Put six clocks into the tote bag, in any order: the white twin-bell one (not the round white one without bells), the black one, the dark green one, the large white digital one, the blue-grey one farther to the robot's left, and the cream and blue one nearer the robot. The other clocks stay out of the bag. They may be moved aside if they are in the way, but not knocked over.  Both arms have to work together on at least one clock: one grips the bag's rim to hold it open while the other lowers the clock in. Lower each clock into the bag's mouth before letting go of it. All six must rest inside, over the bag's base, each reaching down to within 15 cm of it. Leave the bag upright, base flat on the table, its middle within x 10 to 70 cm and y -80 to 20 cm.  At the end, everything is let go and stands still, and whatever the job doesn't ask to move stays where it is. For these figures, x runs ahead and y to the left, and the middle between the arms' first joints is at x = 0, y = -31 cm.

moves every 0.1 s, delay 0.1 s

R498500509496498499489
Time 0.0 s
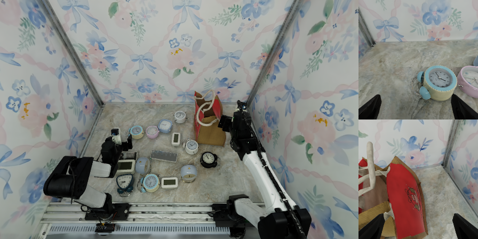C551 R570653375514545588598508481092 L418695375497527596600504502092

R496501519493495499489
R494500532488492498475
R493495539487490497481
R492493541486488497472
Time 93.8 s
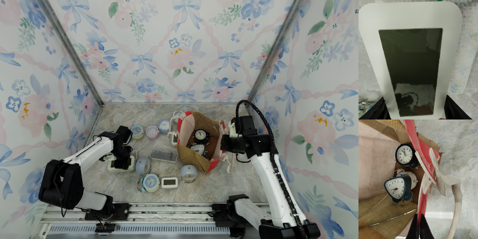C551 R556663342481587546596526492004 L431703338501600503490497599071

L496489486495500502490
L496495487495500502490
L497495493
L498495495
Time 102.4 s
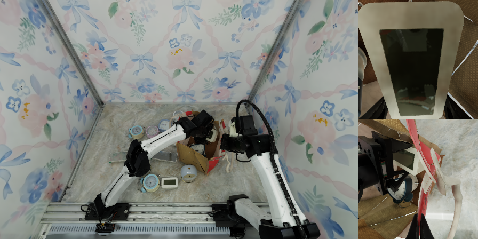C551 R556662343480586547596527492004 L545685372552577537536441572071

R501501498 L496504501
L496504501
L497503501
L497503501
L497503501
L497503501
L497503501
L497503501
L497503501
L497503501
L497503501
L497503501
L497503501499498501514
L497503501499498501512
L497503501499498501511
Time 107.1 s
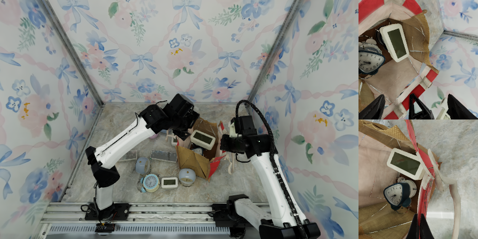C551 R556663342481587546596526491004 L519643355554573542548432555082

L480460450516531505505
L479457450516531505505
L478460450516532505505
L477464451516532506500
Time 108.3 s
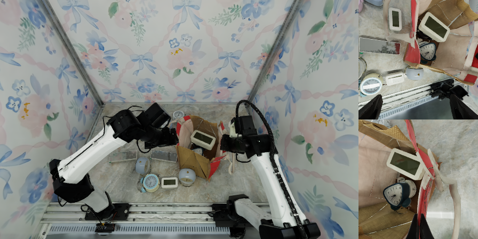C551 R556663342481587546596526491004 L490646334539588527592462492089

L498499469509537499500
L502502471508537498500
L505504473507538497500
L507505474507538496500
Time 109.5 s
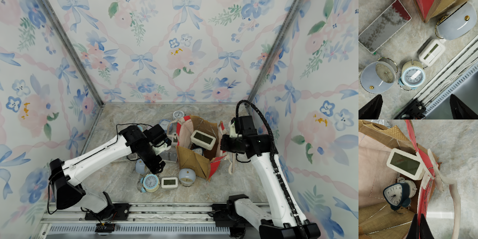C551 R556663342481587546596526491004 L475677322516599500565490424089

L511512483506536496500
L511514484506536496500
L512516485506535497500
L513518485506535497500
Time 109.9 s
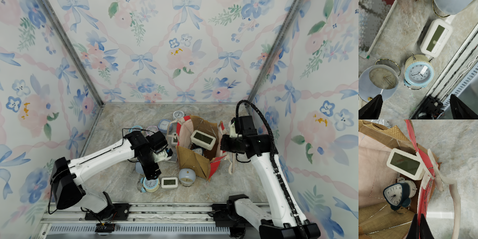C551 R556663342481587546596526491004 L471687319507600495543493410089

L514519487506534497500
L516517488505531496500
L518513491505527495500
L522503493505521492500
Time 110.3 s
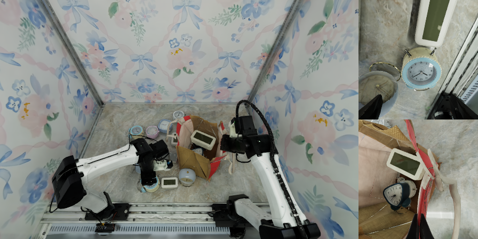C551 R556663342481587546596526491004 L467697316496600495520495402089

L523501493504517491500
L523500493503514491500
L523502491503513491500
L523501491502512491500
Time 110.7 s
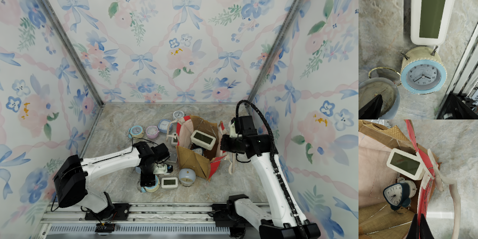C551 R556663342481587546596526491004 L466701316493600496510497401089

L523499491502512490500
L524498492502511490500
L524499492502511490500
L524499492502511491500
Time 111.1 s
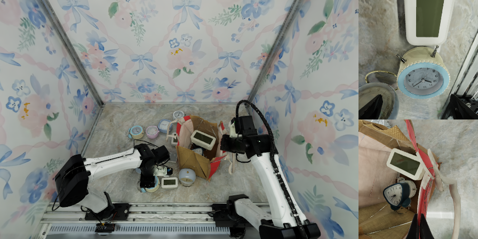C551 R556663342481587546596526491004 L465704316492600497506497400089

L524496491502510490500
L525493492502509490500
L525490492502508490500
L525489492501508489500
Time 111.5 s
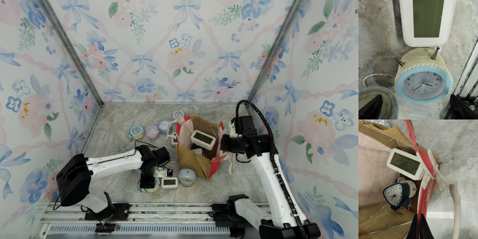C551 R556663342481587546596526491003 L465706315491600497503498400089

L525489491501508490500
L525489492501508489500
L522489493501506490500
L517490497501503491500
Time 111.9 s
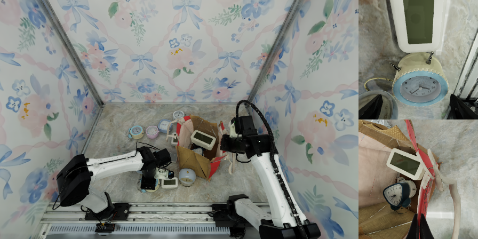C551 R556663342481587546596525491003 L468706314493600498499498400089

L512491499501502493500
L508494500500501496500
L504497500
hold
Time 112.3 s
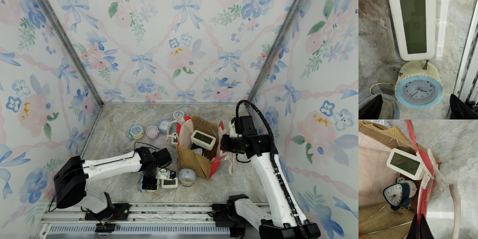C551 R556663342481587546596525491003 L471704314500600500496500400089

hold
L498501499
L498501499
L498501499
L498501499
L498501500
L498501500
L498501500
L498501500
L498506498500495501500
L498510497500491501500
L498512497500491501500
L498514498500493501500
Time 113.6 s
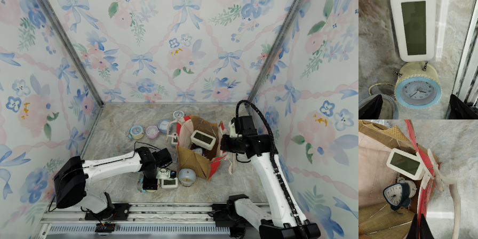C551 R556663342481587546596525491003 L472704313500600499499499400089

L497516500500495500500
L495519500500497500500
L492521500
L491520501
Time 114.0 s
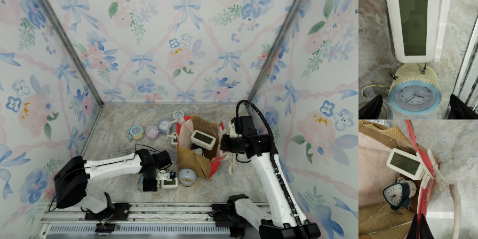C551 R556663342481587546596525491003 L470708312499600499502499400089

L491517502
L492514503
L495509503
L497506503
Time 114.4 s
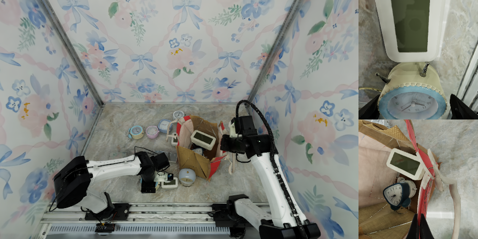C551 R556663342481587546596525491003 L467712312498600498503498400089

L498503503502499498460
L498503502502499499460
L498502502501499499460
L498502502501499499460
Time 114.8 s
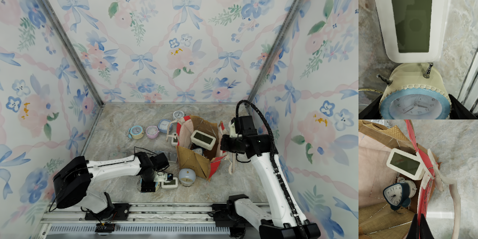C551 R556663342481587546596525491003 L467713312499600498503498400081

L498502502501499499460
L498491501
L498480501
L499460501
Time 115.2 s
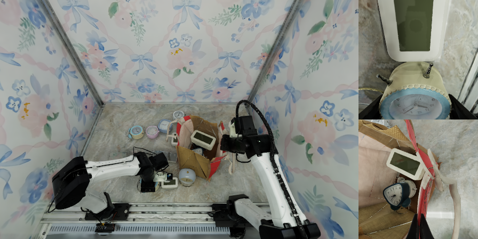C551 R556663342481587546596525491003 L467712312500600499504499400081

L500441502
L500451502
L495471498
L489492494497500505490
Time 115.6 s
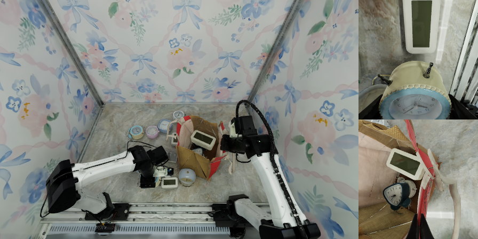C551 R556663342481587546596525491003 L469699314504600502504502400081

L492497495498500505490
L496497498
L499497500
L501497501
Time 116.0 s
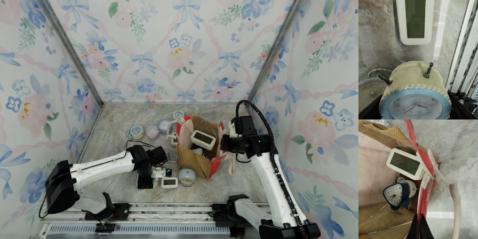C551 R556663342481587546596525491003 L466698312499600499504499400081

L503498502
L502499502
hold
hold
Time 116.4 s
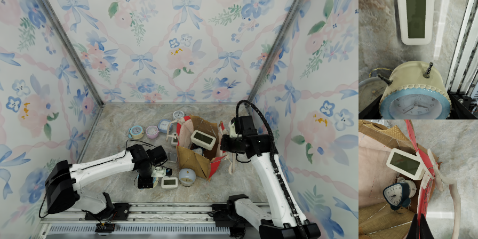C551 R556663342481587546596525491003 L467697313500600499504499400081

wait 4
L501484500
L501469500
L508449504501496496490
L511439505501492493490
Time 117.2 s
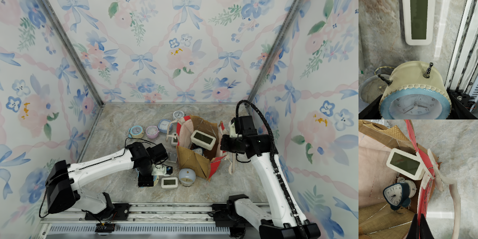C551 R556663342481587546596525491003 L468691314501600501504501400081

L516440508500487490490
L520446508499483488490
L524455509498481487490
L527458511498480485490
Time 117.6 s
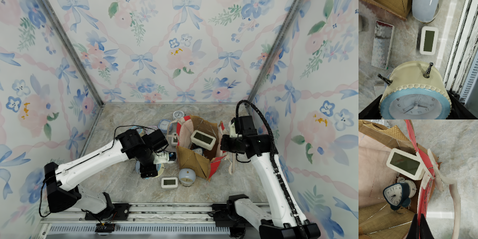C551 R556663342481587546596525491003 L476671319514599508516505401081

L530458513499479483490
L532457515500478482490
L534456516500478481490
L536456517501478481490
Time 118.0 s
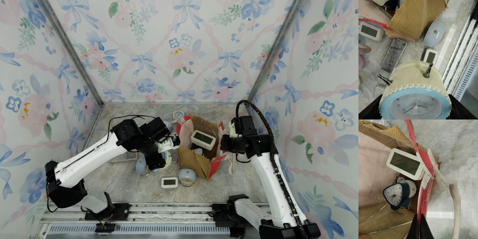C551 R556663342481587546596525491003 L485656324527595514536504407081

L537461518500479481490
L539465518500480481490
L540473520500482482490
L542476521500483482490
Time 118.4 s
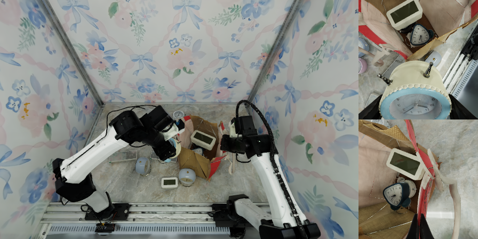C551 R556663342481587546596525491003 L495644330539589522555497416082

L545480524500484482490
L547482526500484481490
L549486527500485481490
L549488527500485481490
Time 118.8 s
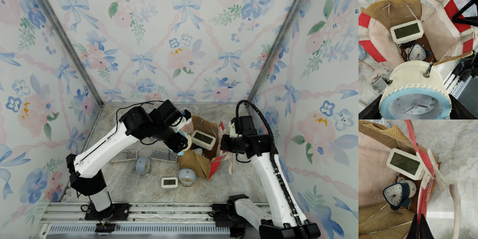C551 R556663342481587546596525491003 L506641336546585527566487426082

L550489528500486480490
L551488528500486479490
L551490528500487480490
L551491528500487481490
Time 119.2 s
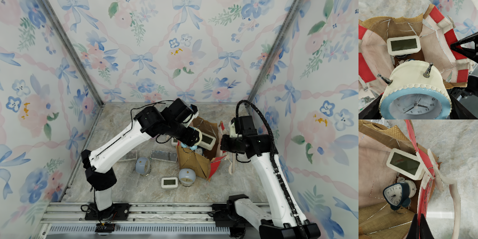C551 R556663342481587546596525491003 L518643343552580530574476437082

L541502522499490488490
L530514516498492494490
L518524510497495500490
L512529506497497504490
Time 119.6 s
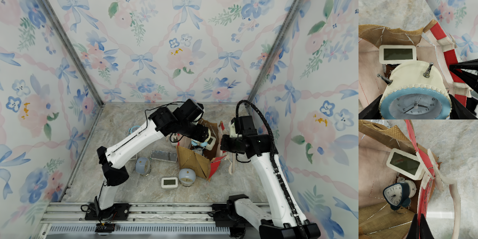C551 R556663342481587546596525491003 L527649349553579532578469446082

L509534504496499507490
L507541503495500509490
L506544502495500510490
L505541501495500509490
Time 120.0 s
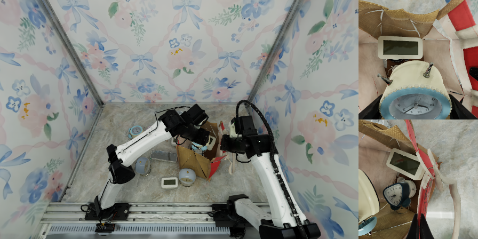C551 R556663342481587546596525491003 L528661350544586527582473450082

L504526501497500505490
L503525501498500505490
L503524500498500505490
L503527500497500506490
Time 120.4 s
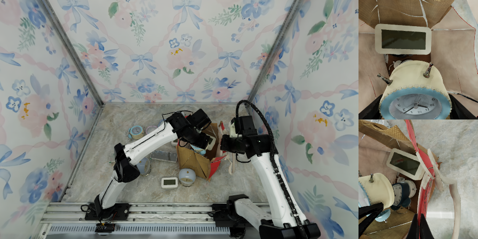C551 R556663342482587546596525491003 L528670350537590522584477451082

L503525500498500505490
L501521500498500505490
L501513499499500503490
L500512499499500503490
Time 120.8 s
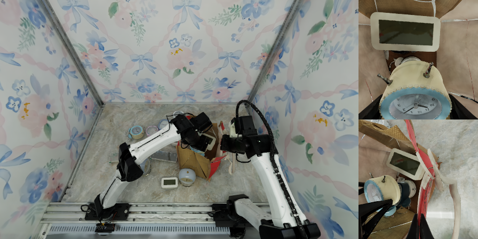C551 R556663342482587546596525491003 L528677349531593519586481452082

L500513499499501503490
L501514499499501503490
L501514499499501503490
L500515499499501504490
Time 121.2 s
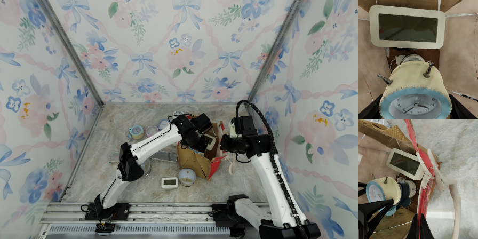C551 R556663342482587546596525491003 L527680349529594517586482452082

L500515499499501504490
L501511499
L501509500
L501509500
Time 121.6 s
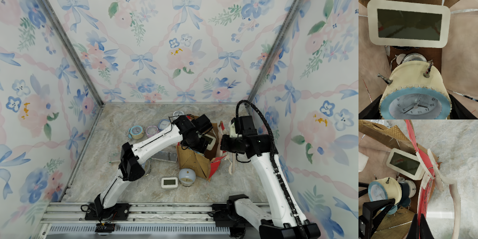C551 R556663342482587546596525491003 L527681349527595516587483453082

L501509499
L501509500
L501509500
L501509499
L501508499
L500507498
L500506498
L500506498
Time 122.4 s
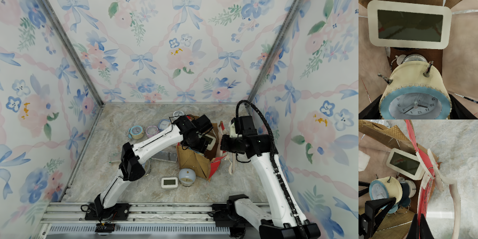C551 R556663342482587546596525491003 L527682349527595517587484453082

L500505498
L500505498
L499505498
L499504498
L499503498
L499501498
L499501498
